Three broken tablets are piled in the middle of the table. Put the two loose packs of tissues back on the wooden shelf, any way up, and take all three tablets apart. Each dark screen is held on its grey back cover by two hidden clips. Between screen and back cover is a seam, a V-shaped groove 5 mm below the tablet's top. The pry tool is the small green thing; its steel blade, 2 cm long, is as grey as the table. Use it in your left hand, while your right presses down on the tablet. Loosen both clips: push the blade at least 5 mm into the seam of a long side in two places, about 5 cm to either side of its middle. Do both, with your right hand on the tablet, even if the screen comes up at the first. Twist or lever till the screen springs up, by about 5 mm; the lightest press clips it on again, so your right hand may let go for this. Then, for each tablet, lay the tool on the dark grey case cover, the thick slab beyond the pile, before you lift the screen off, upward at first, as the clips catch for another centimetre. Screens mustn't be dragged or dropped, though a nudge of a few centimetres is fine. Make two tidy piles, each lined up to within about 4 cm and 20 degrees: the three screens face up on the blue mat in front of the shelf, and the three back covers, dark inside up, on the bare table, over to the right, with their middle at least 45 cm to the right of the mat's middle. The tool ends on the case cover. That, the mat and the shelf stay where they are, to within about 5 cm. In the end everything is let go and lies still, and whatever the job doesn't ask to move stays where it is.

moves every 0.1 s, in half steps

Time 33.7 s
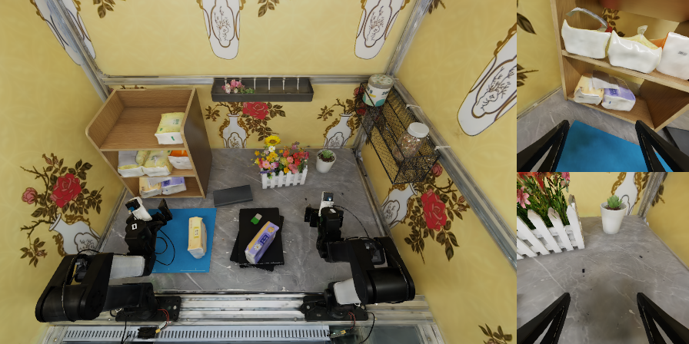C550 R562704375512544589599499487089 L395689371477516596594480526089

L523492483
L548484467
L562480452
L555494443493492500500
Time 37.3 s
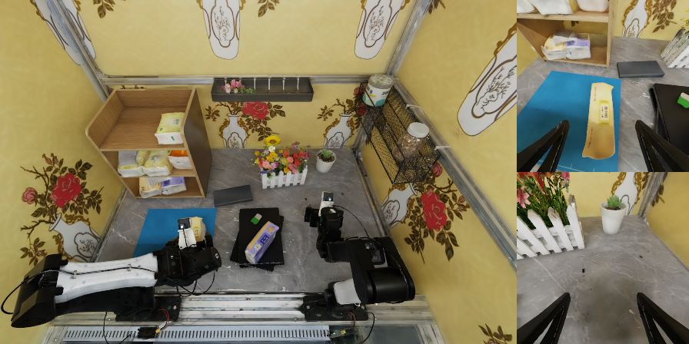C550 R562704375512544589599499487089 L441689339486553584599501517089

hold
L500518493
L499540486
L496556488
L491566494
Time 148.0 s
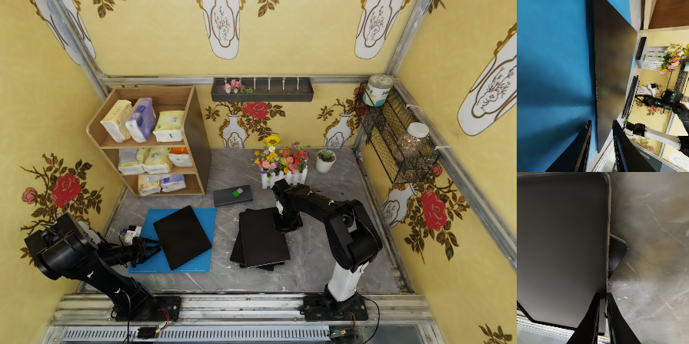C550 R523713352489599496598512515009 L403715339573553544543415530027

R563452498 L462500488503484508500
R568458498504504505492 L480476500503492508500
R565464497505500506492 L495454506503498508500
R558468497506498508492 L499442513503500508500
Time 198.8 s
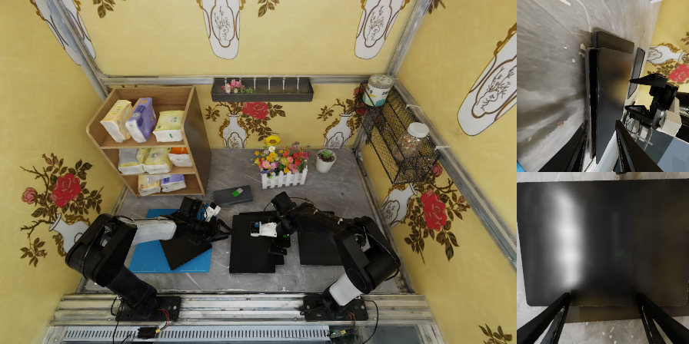C550 R508713342457591500501501600088 L471710347580559505559420504035

R503510498 L516504481500508500500
R506514498 L514504482498508501500
R506516498 L513504481498508501500
R507516500 L513504481498508501500
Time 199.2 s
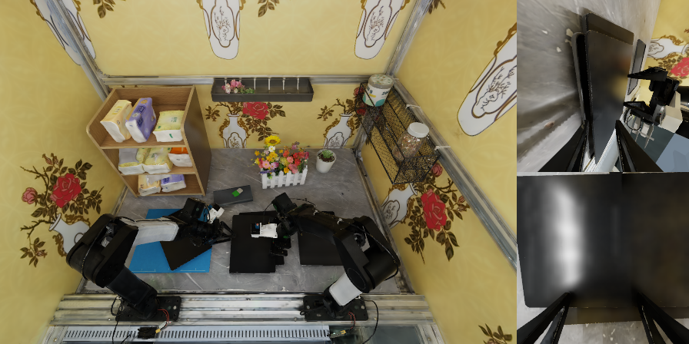C550 R509714341457590500501501600088 L473710345580559502559420501035

R509520496 L515504479498508501500
R511518495 L519502486
R511518495 L524502492
R511518495 L526494495497502490500
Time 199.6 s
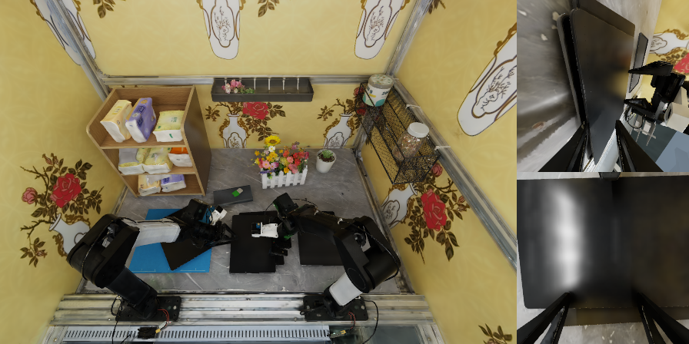C550 R508714342455589500500500600088 L475710342580560500560420500035

R511518495498500494500 L528486497497500480500
R511518495498502494500 L526478501498502464487
R511518495498500494500 L526470501502504452487
R511518495498500494500 L530456500502506442492
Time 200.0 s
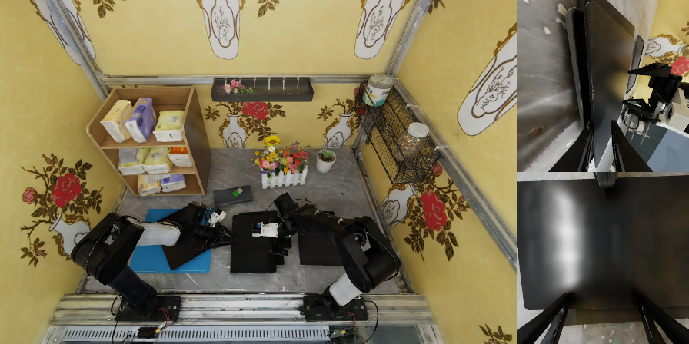C550 R509714342455589500501500600088 L475712342583556501556417504024

R511518495498502494500 L533440501504508435500
R519490496498502494500 L528444502507508445477
R527462500498500494500 L524452502510512456477
R526456498498500494500 L524450502514512465492
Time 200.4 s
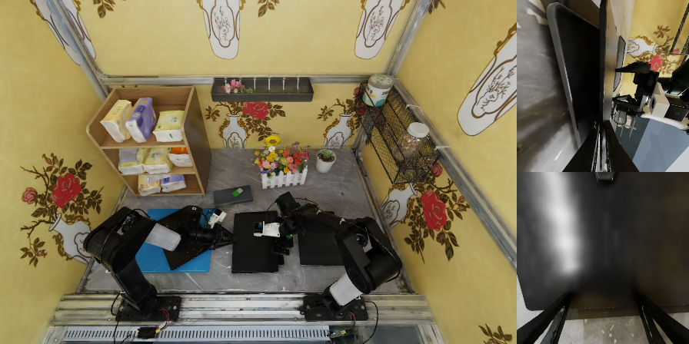C550 R511713342456590500502501600088 L478709342593536501536407503008

R517456500495512494460 L514468502506508478493
R514462502494524495460 L507478500504506485494
R512468506492538493460 L505482496503506488494
R509470508490548493481 L505486496505506489494
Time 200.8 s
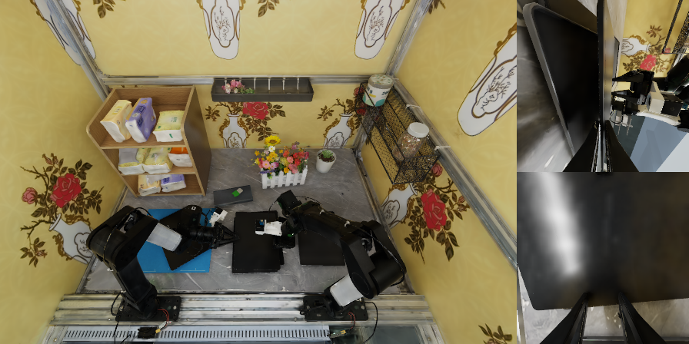C550 R513711341460591500511505599035 L479707343595532500532405503007

R505472511490552493490 L504472495503504490494
R505474511487556492500 L502460496504504492494
R503474510488556494500 L493448498504504492494
R503472510488556494500 L486436501505504494494
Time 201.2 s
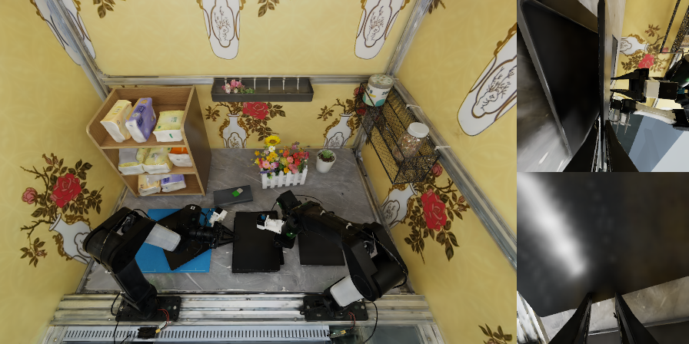C550 R515710341464593501532511594030 L479705342595532500531405504007

R503472510491552494500 L473442500507504492494
R504474512492546493500 L467454502507504492494
R503476510495538494500 L466466500505506494494
R500476510496532495500 L473474497506506495494
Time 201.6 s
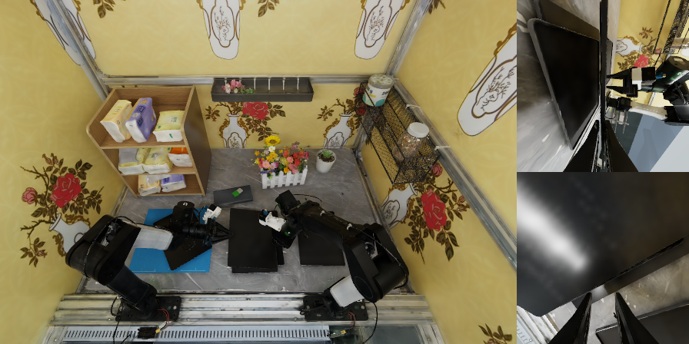C550 R516710341469595503554515583030 L473700342595530500530405504007

R498474511495536496500 L484478495505506496494
R498472514495542496500 L493482498506506498494
R499474513492550496500 L497484500505504496494
R501476512491552494500 L498484504506502498494
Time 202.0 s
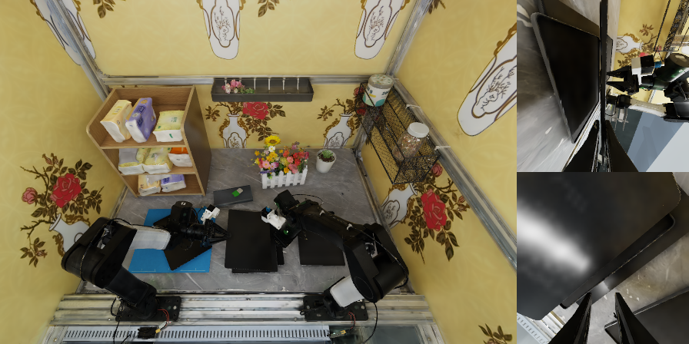C550 R517709341473596503569517571030 L472699341595530498530405504007

R501476512490554493500 L498482507508502497494
R501476512490554493500 L498482507508502497494
R501480512490556493500 L500484507505502496494
R504482509488556491500 L501488504
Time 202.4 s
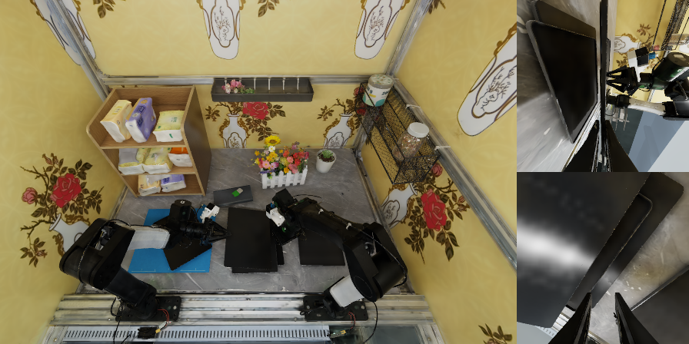C550 R518709341478597503584518551030 L472698342596529499529404501007

R504484509488556491500 L500496500
R503482510488556491500
R504482509488556491500
R504482509488556491500
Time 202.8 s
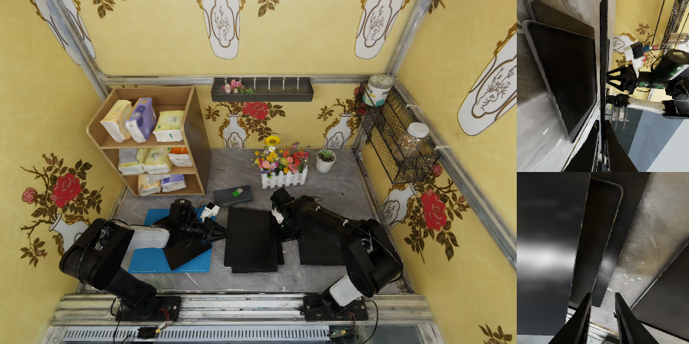C550 R519709342483598501595516526030 L472697342596528498528404501007

R506482508488556491500
R506482508488556491500
R503482508492542493500
R502482509496528495500
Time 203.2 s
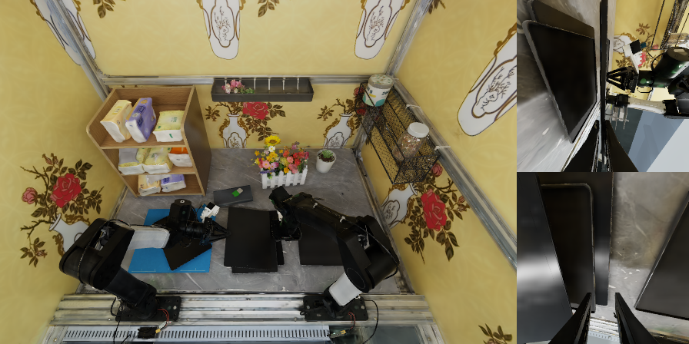C550 R519708342486599498599514504030 L472697342596528498528404501007

R500482507500516497500
R499482508503510498500
R498482511504506499500
R498482511504504499500
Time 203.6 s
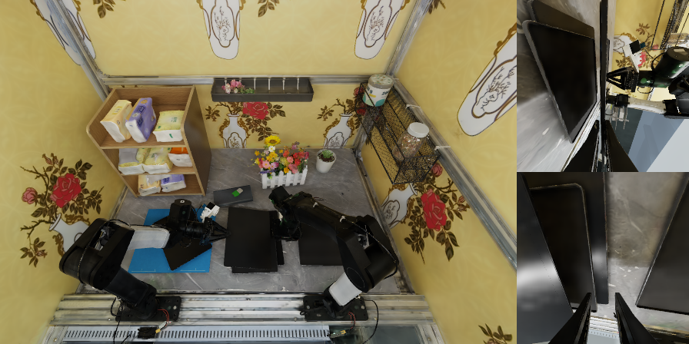C550 R520708342487599498599513499030 L472697342596528498528404501007

R497484510
R499490506
R500494503
hold
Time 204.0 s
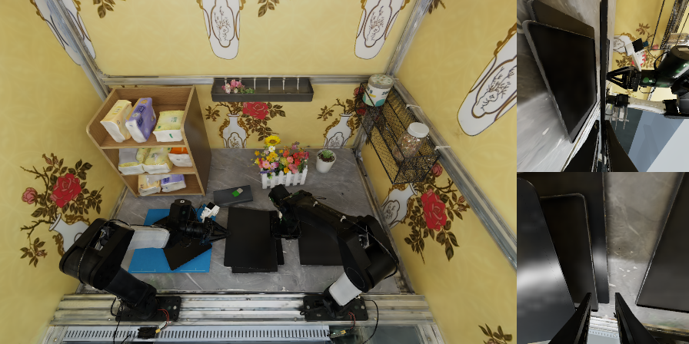C550 R520707343487599499599513498030 L472697342596528498528404501007

R498496501
R498496501
hold
hold
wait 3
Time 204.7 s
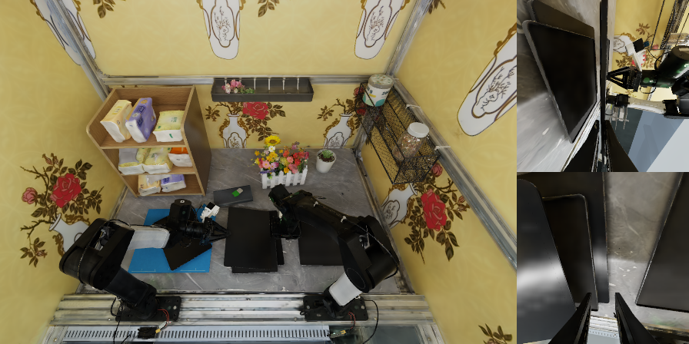C550 R520706343487599499599513498030 L472697342596528498528404501007

hold
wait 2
L470496500501492502494
L442490498501486504494
L432488495499484506494
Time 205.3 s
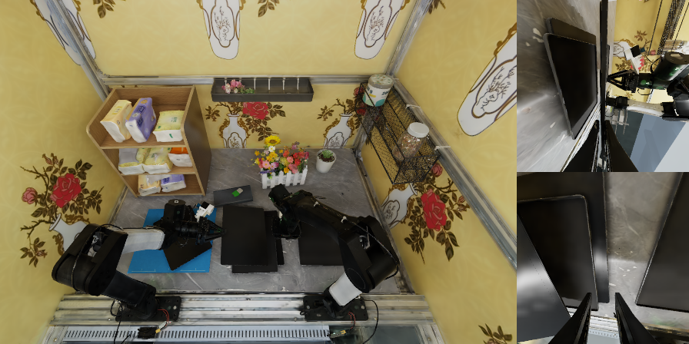C550 R520706343487599500599513498030 L468696343596529503529404502007

R486512501 L427490489498486507494
R471524501500498500500 L425500478493488508494
R466530500 L431506474490490507494
R471540504499500498500 L429506470490490507494
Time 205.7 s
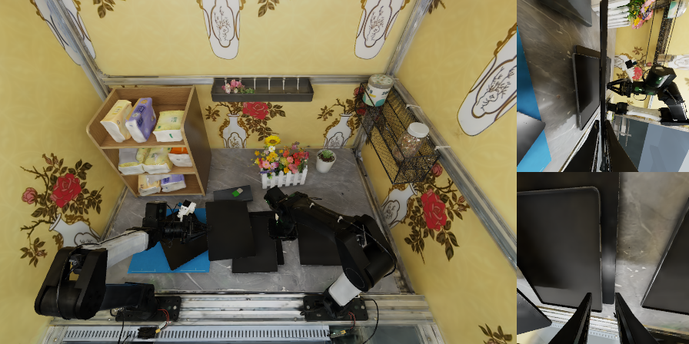C550 R516708342487599499599513502030 L453693345593532517532405503007

R478542507 L428502469489492505494
R483540507 L434498474492492503494
R491538504 L435492476494494502494
R498540501 L434492471494496499494
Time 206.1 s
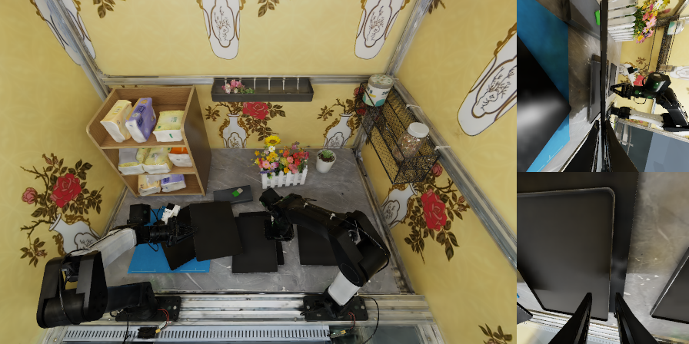C550 R512710343486599501599514502030 L440694345589537527537407508007

R504540499 L442492471492496496494
R508544494495502496500 L440498469491496494494
R510546493494502495500 L441500467490496493494
R510544493495502496500 L448498469488496491494
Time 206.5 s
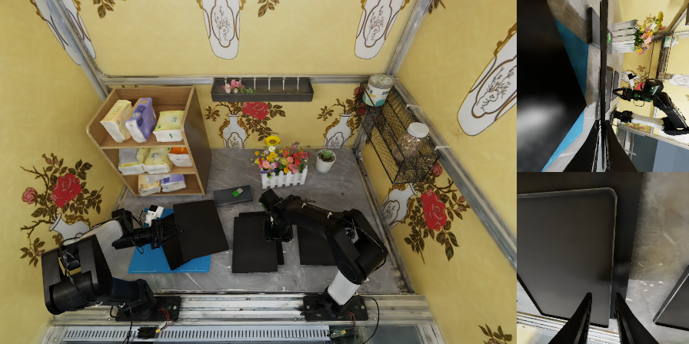C550 R512713344485599501599515502030 L426694346585539535538408510007

R510538493495502496500 L446496470490496493494
R510532493495502496500 L444498467488496494494
R510528493495502496500 L448500469485496493494
R508528491494502495500 L454508467485498493494
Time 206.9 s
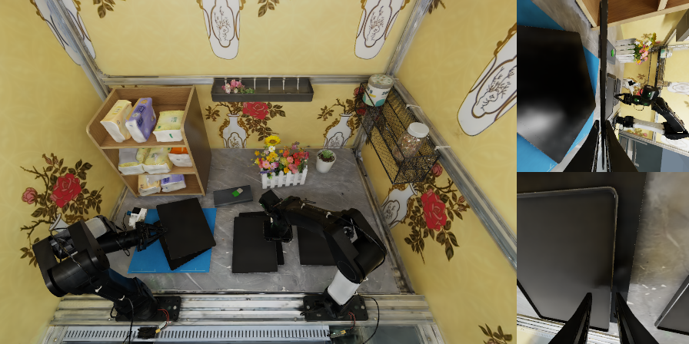C550 R512714344485599501599515502030 L413695346581540544539409510007

R510528490494502495500 L461514467484498492494
R510528490494502495500 L479522468482502489494
R510522490495502496500 L500524470481506487494
R506512495 L519524471482508486494
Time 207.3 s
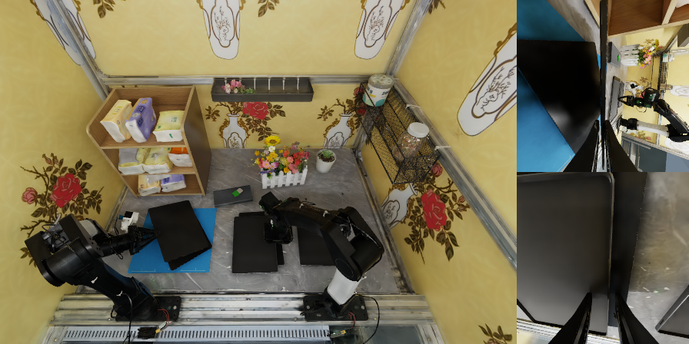C550 R513716343487599499599513501030 L406700345579541546541409512007

R504506499 L521526475482508486494
R504506499 L524518475482506486494
R503506498 L521514475483506487494
R503506498499500498470 L515520474484506495514
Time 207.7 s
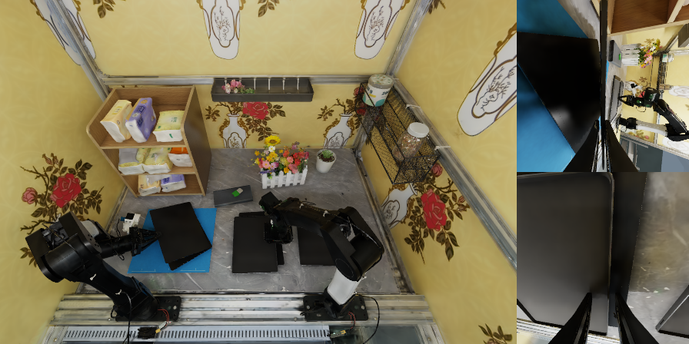C550 R513716343487599499599513501030 L406702345580540545538409513007

R503506498499500498470 L510530473482506499500
R499504498498500501489 L509540471480506503500
R502504496497500500492 L510546466474506502494
R500504497497500500492 L512546466470506502500
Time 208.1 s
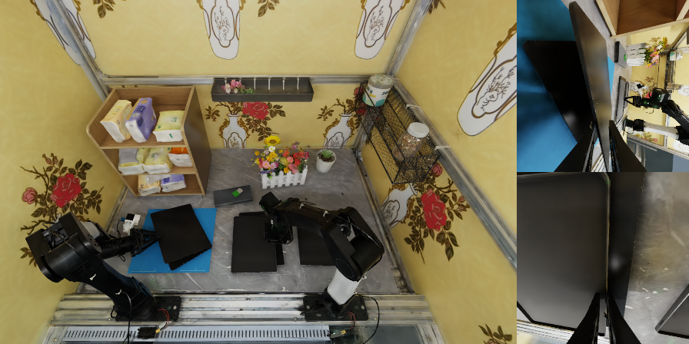C550 R513717343487599500599513501009 L405706345577545546545411511016

R502504496497498500492 L514544465468504501500
R502504496 L515540467470504500500
R502504496 L518530467472504496500
R502504496 L520528466472506496500
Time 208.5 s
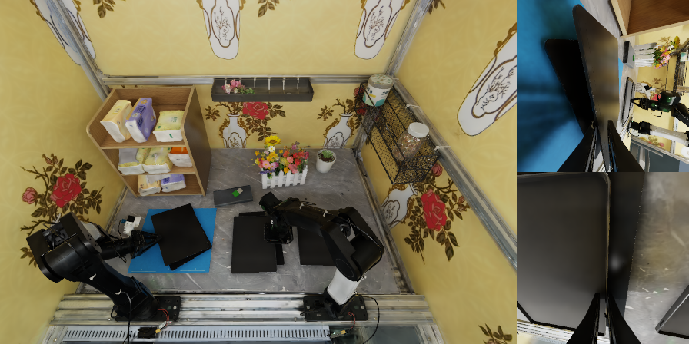C550 R513717343487599500599513501009 L403709345574549545549414514014

R502504496 L521528467472506496500
R502504496 L522530466472506496500
R502504496 L522532466472504496500
R502504496 L524526465474506495500
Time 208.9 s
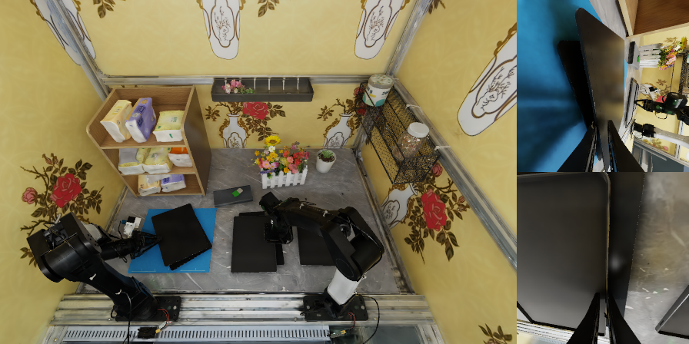C550 R513717343487599500599513501009 L402712345572553545551416516014

R502504496 L527522465474506492500
R502504496 L527516465474506492500
R502504496 L527514465476506491500
R502504496 L528514464475506489500
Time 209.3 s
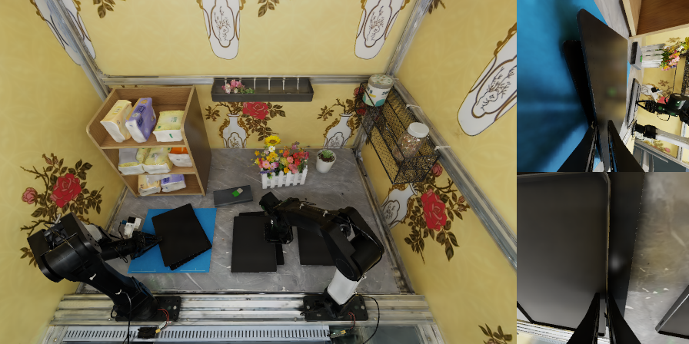C550 R513717343487599500599513501009 L402713345571554545552417517014

R502504496 L530512466475508489500
R502504496 L528510467477506489500
R502504496 L523504473482504489500
R502504496 L515498479486502491500
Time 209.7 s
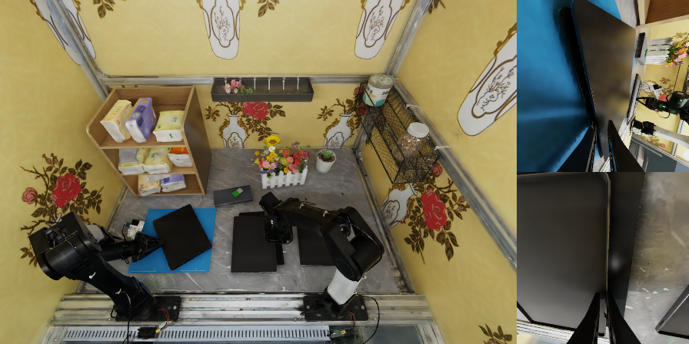C550 R513717343487599500599513501009 L405715342574555539551417522014

R502504496 L509498488491500494500
R502504496 L505496494
R502504496
R502504496
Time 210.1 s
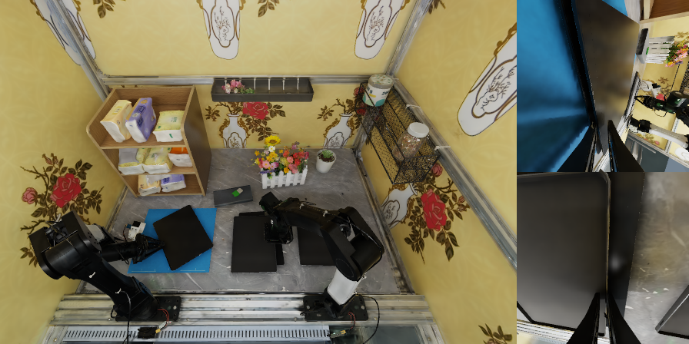C550 R513717343487599500599513501009 L406715340575555537549417525014

R502504496
R503504498
R502504496
R502504496
R502504496 L498498504
R502504496 L498498504
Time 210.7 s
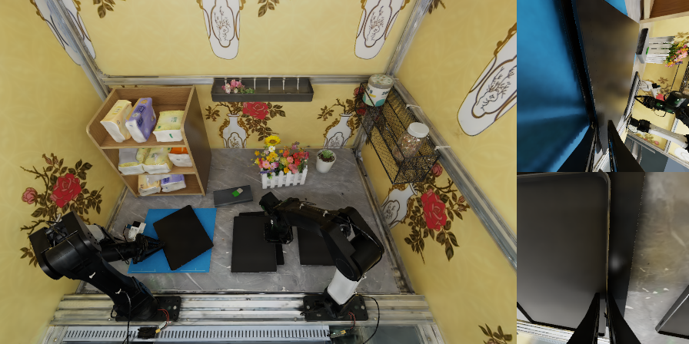C550 R513717343487599500599513501009 L406715340575555537549417525014

R502504496 L498498504
R502504496
R503504498
R502504496
R502504496
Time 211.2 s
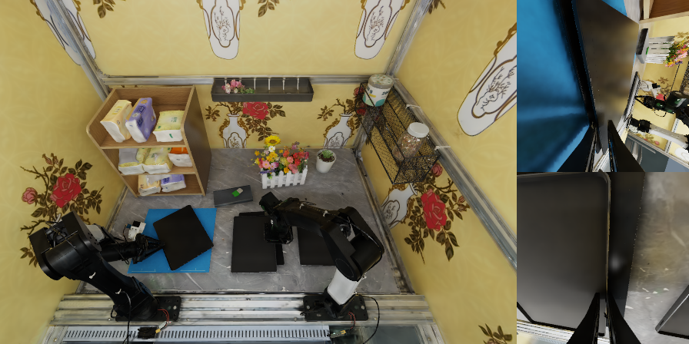C550 R513717343487599500599513501009 L406714340575555537549417525014

R502482499 L485500496502492499514
R503460500 L470500490502482499514
R530454503 L459498485502476499508
R558448507 L455500479501474502500
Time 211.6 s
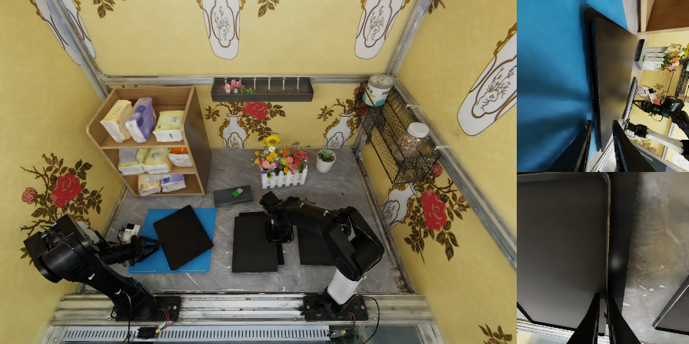C550 R515716343488599498599512500009 L402714339571554544545416529027

R553452508 L470498482501484502500
R562456507 L491472492500492503500
R563464508506494505492 L507446502
R556466509508492507492 L509440506
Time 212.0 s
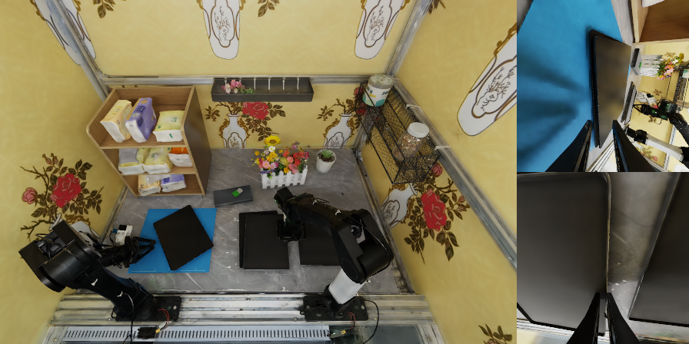C550 R527715344490599496599510496009 L399709339567555550547417530027

R565466512508492507492 L521450515500506503525
R565466512508490507492 L533464521499512506525
R557468510508490507492 L534472520502512506513
R563468511508490507492 L535482527505514514500
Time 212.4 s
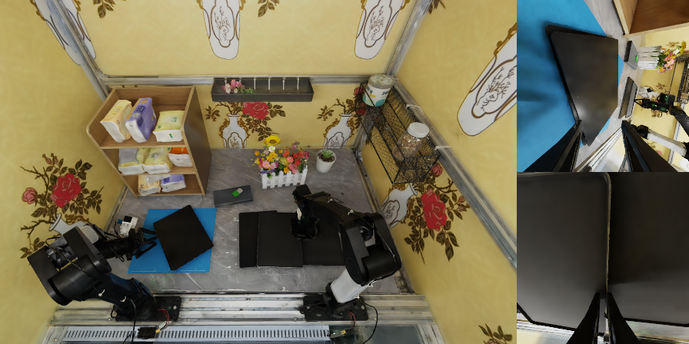C550 R539714346490599496599510494009 L405703341569558545552418524052

R565468512509488506492 L535492534509516518500
R559468509509488506492 L533500535510516520500
R564468510509488506492 L533506538509516523500
R565470512509486506492 L532512541510518527500
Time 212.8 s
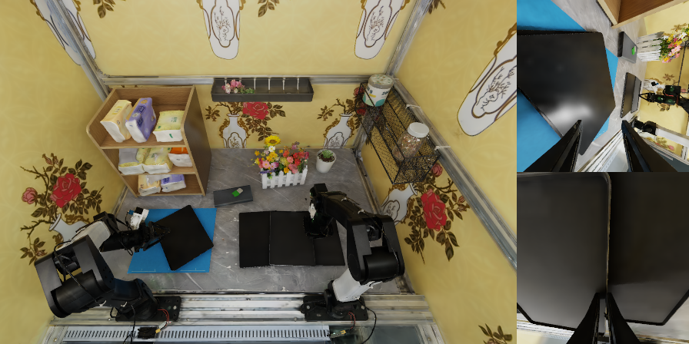C550 R549715346490599496599510494009 L412700345569560540560421515052

R557470510509488506492 L526514538510516527500
R562470514509488506492 L524514542512516531500
R566470516509488506492 L524514547515516531500
R559470516508486504492 L523512545514514529500
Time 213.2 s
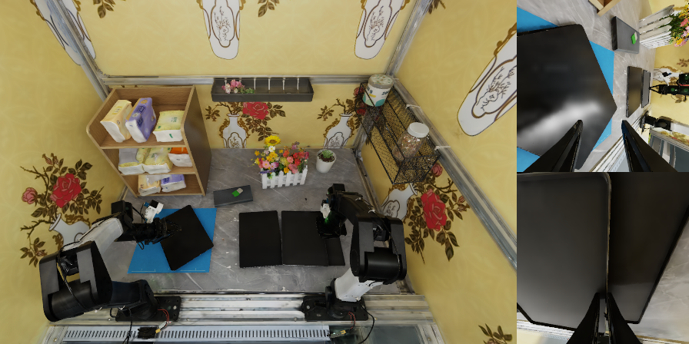C550 R563715346489599496599511494009 L422701349568566532570428501052

R565472522508488504492 L524508549518514531500
R569472526508486504492 L524504559520516535500
R561472525508488504492 L521500559521514532500
R545486521508490504492 L524496569525516534500
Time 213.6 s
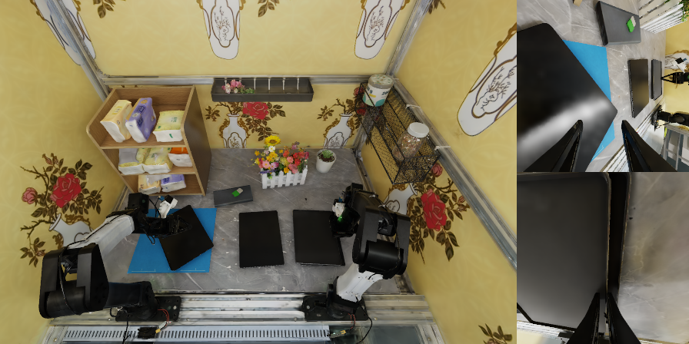C550 R573716348488599496599512494009 L430702351565572526576436489052

R526502518510488503492 L532502574524520537500
R510506517510488503492 L544506577527526540500
R505506516510490503492 L547506582528526542500
R499500508505494504492 L546504583531526542500
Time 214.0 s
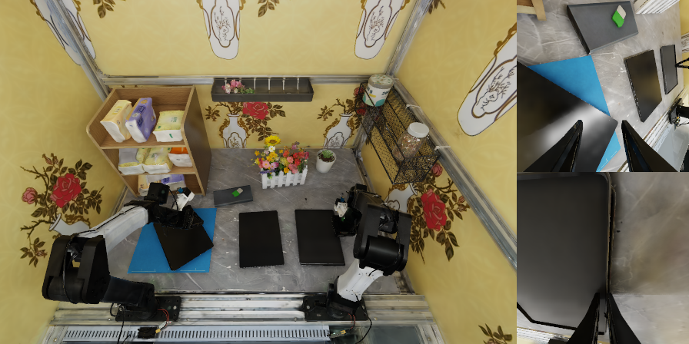C550 R577718350488599499599512497009 L441702358557580521581451469052

R498496501 L547504585531526542500
R497496500 L548504586534528542500
R497496500 L548504586534530542500
R497496500501496502522 L547506585532530544500
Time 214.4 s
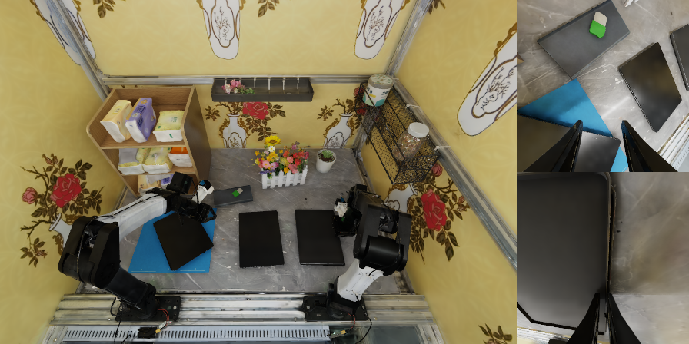C550 R577718350488599499599512498011 L452702366547586521580469449052

R497496500501496502522 L545506586531530542500
R497496500501496502517 L541510584529532543500
R496494501 L537514584529532543500
R496494501 L535516588523524535500
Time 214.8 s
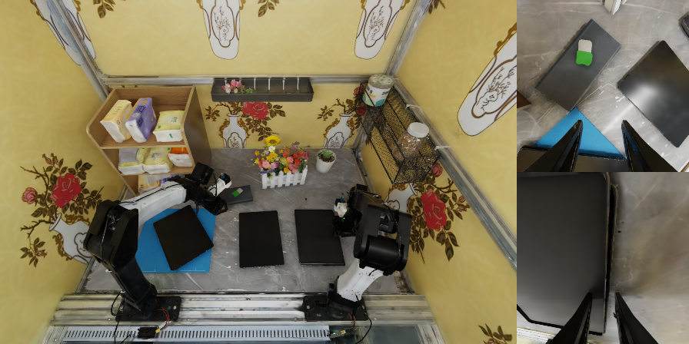C550 R577718350487599499599513499029 L462702376536591523573488432052

R498494501 L534518594518514524500
R498494501 L531518594515506517500
R500496500 L519518570512502513500
R500496500 L515516561510500510500
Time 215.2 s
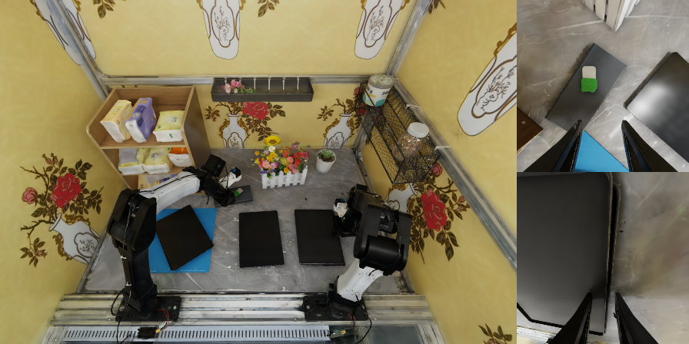C550 R577718350487599499599513499029 L468704385531592524570495429052

R501496502 L513516558509500508500
R500496503 L514516567508498507500
R501496502 L512518561508498507500
R502496503 L506518552508498507500
